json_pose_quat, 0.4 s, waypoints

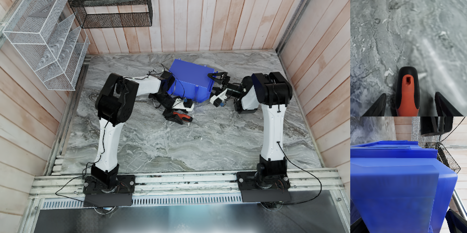R 454 -130 81, 41 91 4, 0 -5 100, 90. L 298 -1 20, -31 -63 -71, -91 41 3, 65. Camera -184 35 842, 51 0 -86, -2 -100 -2
{"right": {"position": [0.454, -0.130, 0.081], "rotation": [0.145, 0.150, 0.675, 0.707], "gripper": 0.090}, "left": {"position": [0.298, -0.001, 0.020], "rotation": [0.325, 0.509, -0.773, 0.194], "gripper": 0.065}}

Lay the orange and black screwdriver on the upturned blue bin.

{"right": {"position": [0.440, -0.179, 0.098], "rotation": [0.153, 0.152, 0.687, 0.694]}, "left": {"position": [0.299, -0.006, 0.021], "rotation": [0.323, 0.507, -0.773, 0.202]}}
